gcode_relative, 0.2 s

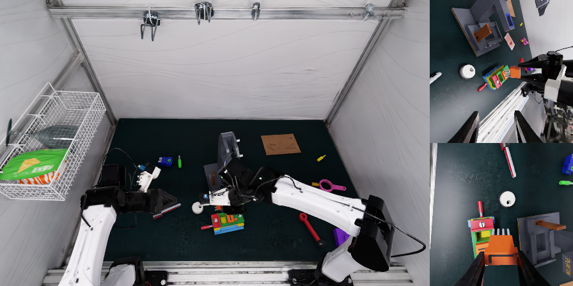R 211 18 157, 18 40 -90, 96 10 24, 37. L 200 193 201, 29 -78 -56, -29 -63 72, 46. Camera -121 56 877, 64 -1 -77, -1 -100 1

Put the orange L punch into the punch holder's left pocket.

T1 G91 G1 X-0.7 Y-5.5 Z-2.9 A-6.4 B3.1 C-0.5 S23.7
T2 G91 G1 X-1.1 Y3.7 Z-6.6 A2.9 B-5.1 C-3.0 S46.2
